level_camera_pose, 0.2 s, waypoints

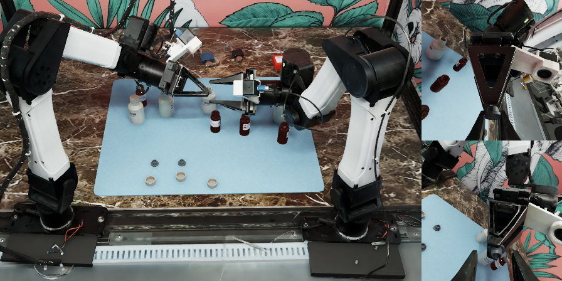R 12 694 817, -100 1 2, 1 -69 72, 39. L -16 691 817, 93 24 -26, -1 -72 -69, 17. Camera 862, 0 72 69, 100 0 0
R503674454400501502501431572039 L496673454593524474499428431017

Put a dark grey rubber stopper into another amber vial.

R503674455400501505503432573040 L491675455592531475509422438000
